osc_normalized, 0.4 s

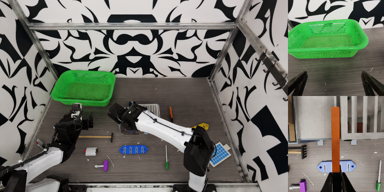R 258 -11 155, 35 0 -94, 0 -100 0, 13. L 356 259 141, 95 -1 -31, -4 -99 -10, 90. Camera -108 -57 884, 62 -1 -79, -1 -100 1

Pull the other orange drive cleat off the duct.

[-0.070, 0.000, 0.000, -0.003, 0.002, 0.006, 1.00, 0.000, 0.000, 0.000, 0.000, 0.000, 0.000, -1.00]
